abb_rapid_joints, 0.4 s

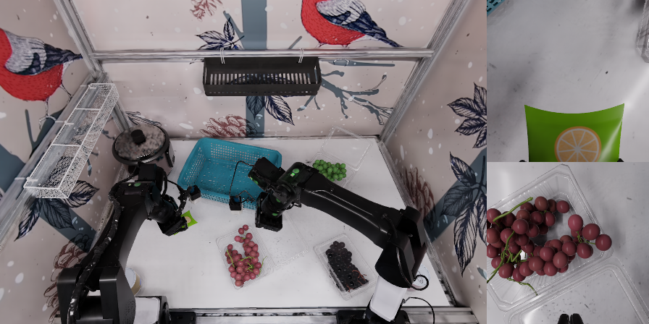R joints 49 105 97 -68 -13 -35, 234 17 169, -2 33 -94, 100 -9 -5, 0. L joints 2 78 61 -62 18 56, 261 259 138, 19 -29 -94, -83 -56 1, 49. Camera -118 61 885, 64 0 -77, -1 -100 -1
T_ROB_R: MoveAbsJ [48.8,104.8,96.5,-68.4,-12.9,-35.0], vmax, fine, tool0;
T_ROB_R: g_MoveTo 0.0;
T_ROB_L: MoveAbsJ [2.0,77.7,60.9,-62.5,18.3,55.9], vmax, fine, tool0;
T_ROB_L: g_MoveTo 48.6;

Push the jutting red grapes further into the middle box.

T_ROB_R: MoveAbsJ [48.8,136.7,136.8,-85.9,-7.6,-54.6], vmax, fine, tool0;
T_ROB_L: MoveAbsJ [-5.4,99.6,88.5,-64.3,12.7,36.7], vmax, fine, tool0;
T_ROB_L: g_MoveTo 38.1;
